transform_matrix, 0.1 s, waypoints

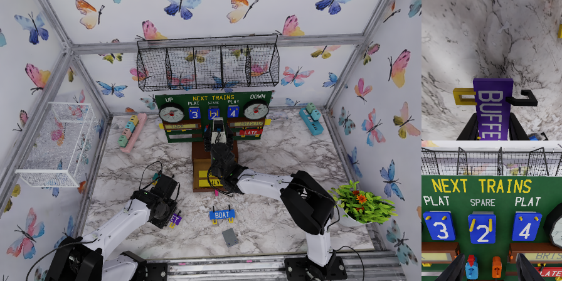R 453 7 249, 100 -2 -2, -2 -100 1, 59. L 193 208 53, 16 -7 -99, 84 -51 17, 31. Camera -89 36 945, 57 0 -82, -3 -100 -2
right matrix: 0.017 -0.018 1.000 0.453 0.009 -1.000 -0.019 0.007 1.000 0.009 -0.017 0.249; gripper: 0.059
left matrix: 0.518 0.841 0.159 0.193 0.855 -0.514 -0.068 0.208 0.025 0.171 -0.985 0.053; gripper: 0.031

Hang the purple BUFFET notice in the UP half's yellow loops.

right matrix: -0.004 0.006 1.000 0.461 -0.017 -1.000 0.006 -0.033 1.000 -0.017 0.004 0.257; gripper: 0.060
left matrix: 0.482 0.825 0.295 0.234 0.874 -0.476 -0.096 0.207 0.061 0.304 -0.951 0.068; gripper: 0.020
